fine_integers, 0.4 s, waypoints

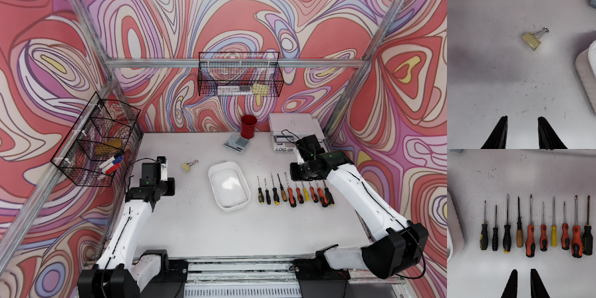R 302 -233 213, 40 -1 -91, -1 -100 1, 13. L 296 296 164, 63 -1 -78, -1 -100 1, 31. Camera -129 68 898, 64 -1 -77, -1 -100 0
30174,-23307,21275,30616,-158,6466,1327,29591,29618,16443,29517,-128,10459,3065

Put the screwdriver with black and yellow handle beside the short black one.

30269,-23427,21471,30632,-147,6552,1350,29591,29601,16444,29491,-141,10472,3024
